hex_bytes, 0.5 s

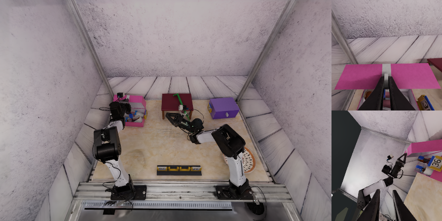R 0 658 526, -89 -31 34, -17 91 38, 25. L -304 686 696, 8 13 99, 100 0 -8, 7. Camera 902, -2 76 65, 100 2 0

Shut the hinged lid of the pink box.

800800800800800800BA98137F88058057D47FCAF5
